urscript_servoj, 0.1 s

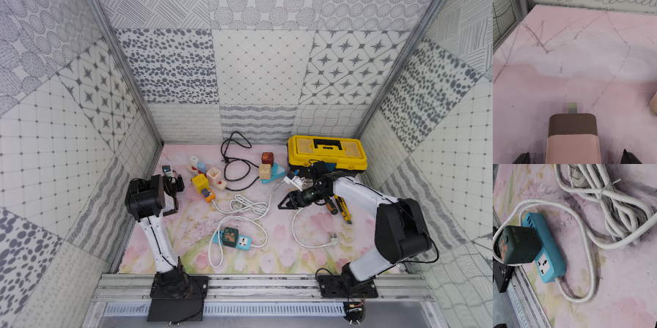R joints 16 92 61 -45 -50 -8, 267 -95 135, -7 78 -62, 45 -53 -72, 88. L joints 17 126 47 58 6 3, 484 435 20, 91 17 -38, 18 -98 0, 54. Camera -114 71 868, 63 -1 -78, 0 -100 1
servoj([0.2714, 1.6092, 1.0564, -0.7909, -0.8706, -0.1479]) # right
rq_move(0) # right
servoj([0.2960, 2.1963, 0.8131, 1.0084, 0.1119, 0.0597]) # left
rq_move(98) # left

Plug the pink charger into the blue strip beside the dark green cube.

servoj([0.2959, 2.2040, 0.8190, 1.0283, 0.1065, 0.0544]) # left
rq_move(113) # left
